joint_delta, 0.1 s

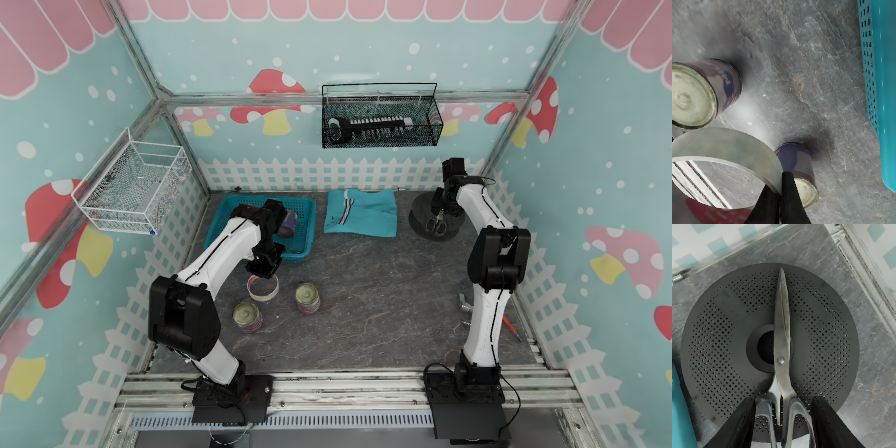R joints -1 127 114 -50 12 23, 541 -355 134, 44 -23 -87, -48 -88 -1, 37. L joints -18 94 81 -79 -2 -86, 274 222 153, -2 4 -100, 93 -37 -3, 4. Camera -118 42 881, 62 -1 -79, -1 -100 1

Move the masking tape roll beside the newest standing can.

R500500500500500500501 L488512456584514466496
